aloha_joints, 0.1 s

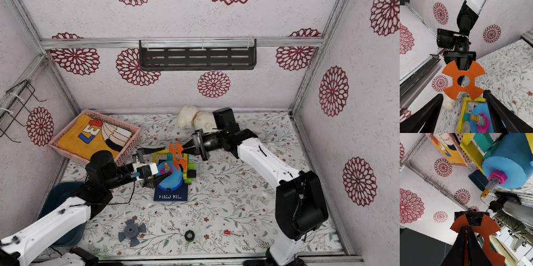R joints 24 98 79 -22 -64 100, 321 6 274, -6 95 -29, -72 -25 -65, 3. L joints -25 66 36 22 40 44, 272 56 278, 41 -91 -9, -72 -26 -64, 75. Camera -136 -55 900, 65 -1 -76, -2 -100 0
[-0.441, 1.150, 0.626, 0.391, 0.703, 0.770, 0.86, 0.413, 1.710, 1.381, -0.383, -1.117, 1.741, 0.03]

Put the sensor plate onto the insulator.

[-0.442, 1.150, 0.626, 0.391, 0.703, 0.770, 0.87, 0.412, 1.722, 1.383, -0.394, -1.115, 1.734, 0.00]
